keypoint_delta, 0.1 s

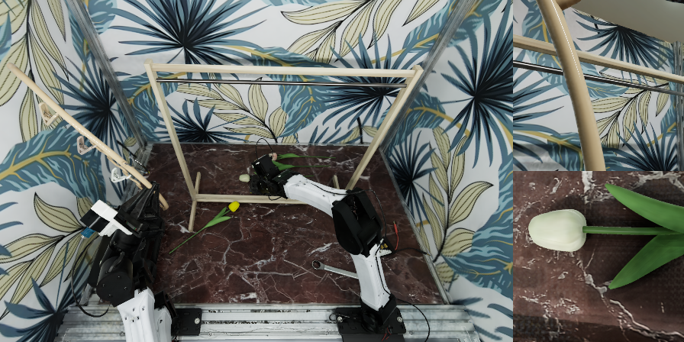R 24 802 556, -27 81 52, 96 29 5, 29. L -211 445 300, 43 -58 69, 83 -4 -55, 7. Camera 881, 2 79 62, 100 -2 0

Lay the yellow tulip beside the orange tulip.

R468472465491515468491490515 L500500500494501504505500496
